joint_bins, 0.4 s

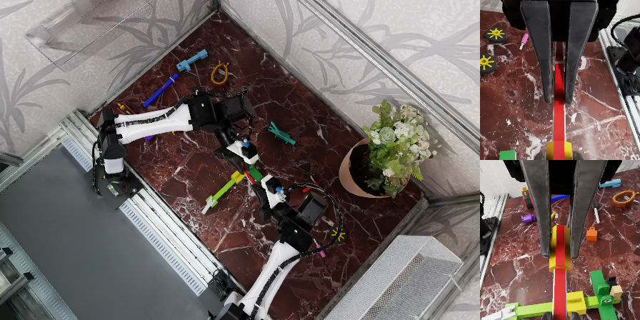R joints 9 89 71 -47 -66 -49, 299 -101 236, 3 93 -37, 97 -11 -21, 10. L joints -30 111 105 -58 56 45, 309 -36 247, -21 -84 -51, -97 11 22, 16. Camera 179 -152 1166, 15 15 -98, 71 -70 0

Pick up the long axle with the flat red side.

128 128 129 129 130 128 60 128 128 128 128 131 126 0
